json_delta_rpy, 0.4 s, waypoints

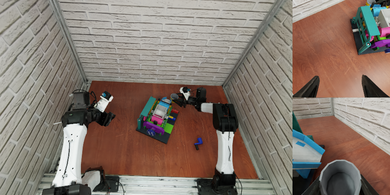R 553 -137 59, 38 89 -24, 92 -40 0, 56. L 286 274 253, 58 -36 -73, -53 -85 0, 70. Camera -111 93 905, 61 -2 -79, 2 -100 4

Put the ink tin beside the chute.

{"right": {"position": {"x": -10.7, "y": 24.8, "z": -23.7}, "rotation": {"roll": -0.1, "pitch": 0.3, "yaw": -0.1}, "grip": 0.47}, "left": {"position": {"x": 0.0, "y": 0.0, "z": -0.1}, "grip": 0.76}}
